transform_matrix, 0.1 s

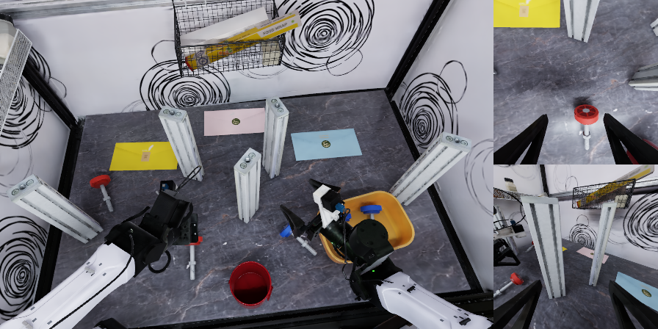R 306 -113 204, 75 66 -4, 66 -75 1, 93. L 274 191 114, 49 -1 -87, 1 -100 1, 81. Camera 15 4 865, 50 1 -87, -1 -100 -1
right matrix: 0.022 0.662 0.750 0.306 0.037 -0.750 0.661 -0.113 0.999 0.013 -0.041 0.204; gripper: 0.093
left matrix: 0.872 0.014 0.490 0.274 0.019 -1.000 -0.006 0.191 0.490 0.014 -0.872 0.114; gripper: 0.081

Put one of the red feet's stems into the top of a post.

right matrix: -0.007 0.749 0.663 0.299 -0.006 -0.663 0.749 -0.082 1.000 0.001 0.009 0.224
left matrix: 0.938 0.034 0.346 0.252 0.034 -0.999 0.007 0.178 0.346 0.005 -0.938 0.113; gripper: 0.080
